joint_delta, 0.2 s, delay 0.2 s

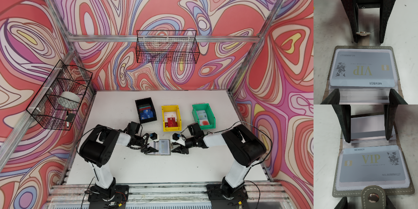R joints 27 103 37 7 -49 -44, 238 -44 15, -1 83 -56, 99 -5 -10, 43. L joints -22 103 37 6 54 54, 248 59 22, -3 -86 -52, -100 2 2, 56. Camera -130 61 878, 64 -1 -77, -1 -100 0

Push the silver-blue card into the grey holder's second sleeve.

R502491508518494497501 L499497500504496498499
